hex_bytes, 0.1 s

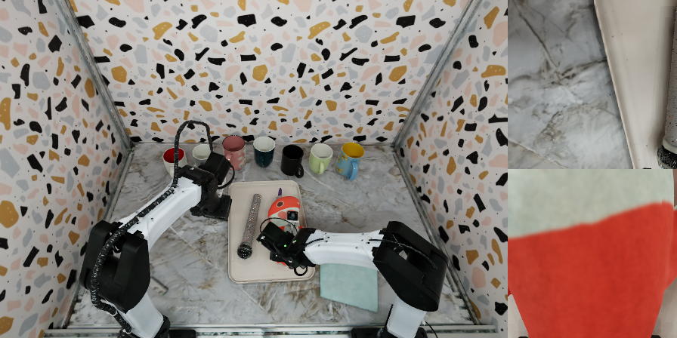R 119 850 382, 6 87 49, 99 -1 -10, 67. L -109 746 448, 5 97 24, 98 0 -19, 59. Camera 882, 1 77 64, 100 -1 0

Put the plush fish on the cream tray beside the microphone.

82980E7728008008004938008008008008008005FD
